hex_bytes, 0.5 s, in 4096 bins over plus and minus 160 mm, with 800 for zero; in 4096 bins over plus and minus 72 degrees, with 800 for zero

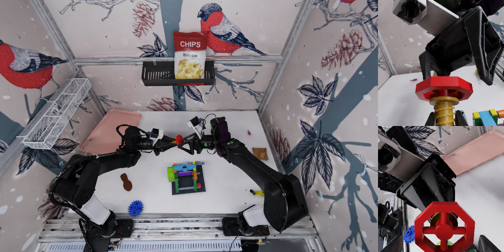R -31 621 423, -94 30 18, 31 48 82, 69. L -75 637 435, 100 0 4, 4 17 -98, 20. Camera 881, -1 77 64, 100 1 0

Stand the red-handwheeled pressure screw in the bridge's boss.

7FF7FB8A17FF7FE7FF478800800800800800800FFF
